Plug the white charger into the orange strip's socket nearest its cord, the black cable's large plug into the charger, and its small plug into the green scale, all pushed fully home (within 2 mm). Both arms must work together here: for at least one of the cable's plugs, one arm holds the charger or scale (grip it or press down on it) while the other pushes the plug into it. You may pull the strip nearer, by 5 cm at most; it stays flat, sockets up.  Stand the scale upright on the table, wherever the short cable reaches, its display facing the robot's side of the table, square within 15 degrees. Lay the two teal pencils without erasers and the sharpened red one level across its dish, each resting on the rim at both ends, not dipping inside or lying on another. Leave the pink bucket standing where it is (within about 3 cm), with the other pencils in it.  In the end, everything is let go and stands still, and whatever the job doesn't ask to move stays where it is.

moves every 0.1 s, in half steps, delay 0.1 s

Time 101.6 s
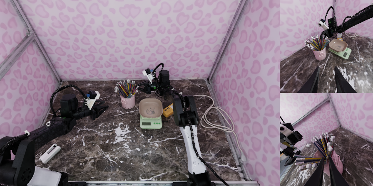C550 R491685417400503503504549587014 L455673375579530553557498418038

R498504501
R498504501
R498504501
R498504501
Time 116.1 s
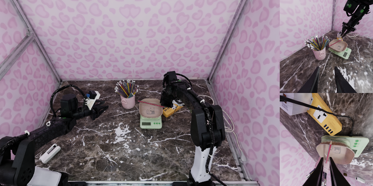C550 R532690390482592534484531406016 L455673375579530553557498418038

R479464499538476467500
R483470508540476466500
R480462516545476467500
R478454520549476469500
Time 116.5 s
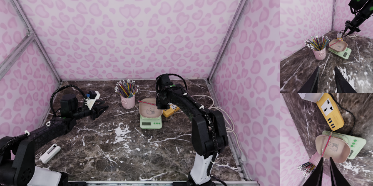C550 R527688387489589543504544410016 L455673375579530553557498418038

R476448521552476469500
R476444524552476469500
R474444525552474469504
R471442525552474469500
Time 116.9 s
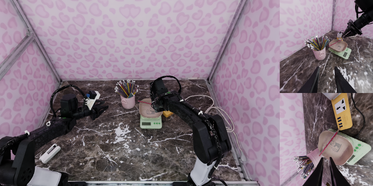C550 R521685386494581559527558423017 L455673375579530553557498418038

R472442522553476471500
R470438524553476471500
R470438524554476472500
R470434524554476472500
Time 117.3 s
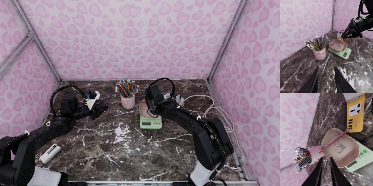C550 R517683386495571570545564438019 L455673375579530553557498418038

R469432522554476472500
R466428519556476474500
R464426519554474475500
R465426517554474475500
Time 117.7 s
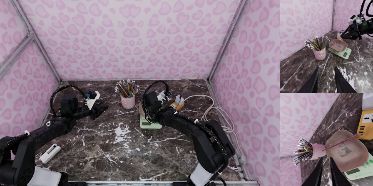C550 R512681386493559581564565458019 L455673375579530553557498418038

R462426517554474475505
R461428515555474477505
R457432514554474478500
R456436512553472476500
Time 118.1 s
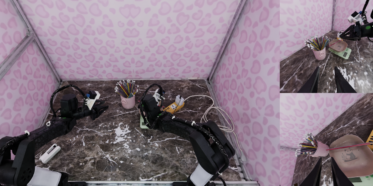C550 R506678386486543589579559484023 L455673375579530553557498418038

R456436512551472477500
R456440509551472477500
R453446509550470476500
R449452507550470476500
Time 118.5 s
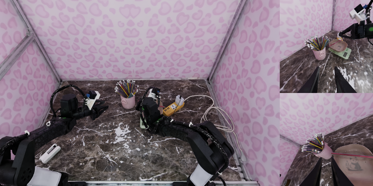C550 R501673386478528593587548507023 L455673375579530553557498418038

R444452516548470477500
R445452523548474483500
R450452524541478488500
R460456524532484495500
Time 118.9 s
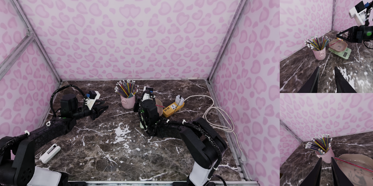C550 R496674388469518593591535523023 L455673375579530553557498418038

R467454523527490502500
R472456522523494507500
R476466521519496508500
R478472520515496509500
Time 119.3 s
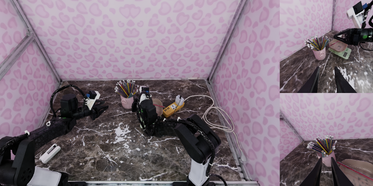C550 R492674390465514593591528530023 L455673375579530553557498418038

R478472520515498509500
R478470520515498509500
R482468516515498509500
R486468514513498510500
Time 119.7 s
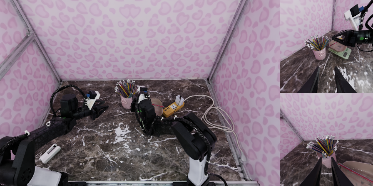C550 R490675391464513593591527531023 L455673375579530553557498418038

R487464510513498510500
R487464510513498510500
R487466510512498508500
R487466510510498510500
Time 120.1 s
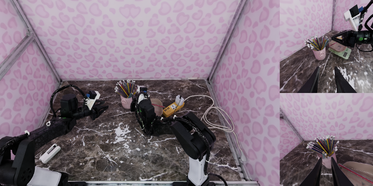C550 R490675392464512592591527532023 L455673375579530553557498418038

R491470507509500508500
R495480504508500507500
R498492501
hold
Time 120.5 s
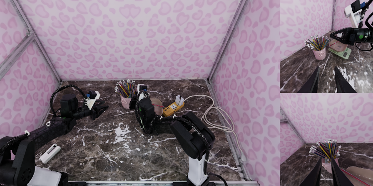C550 R489671393463506593590529534023 L455673375579530553557498418038

hold
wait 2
R496508508
R492512516
R493510513
